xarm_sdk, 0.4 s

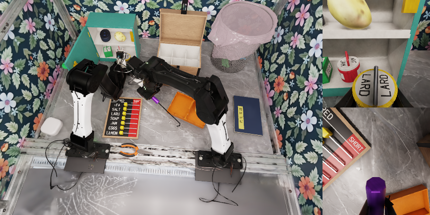R 259 35 118, 17 6 -98, 77 -63 10, 18. L 499 194 79, 99 -5 -10, -5 -100 0, 46. Camera -197 -49 878, 46 3 -89, 7 -100 0
right.set_servo_cartesian([258.9, 35.0, 118.1, 174.4, -8.8, 51.4])
right.set_gripper_position(162)
left.set_servo_cartesian([499.3, 194.2, 79.2, -179.8, -84.2, -3.0])
left.set_gripper_position(415)

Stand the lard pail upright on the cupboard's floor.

right.set_servo_cartesian([232.0, 11.8, 45.6, 179.7, 5.0, 55.0])
right.set_gripper_position(4)
left.set_servo_cartesian([499.3, 194.2, 79.4, -179.8, -84.2, -3.1])
left.set_gripper_position(368)
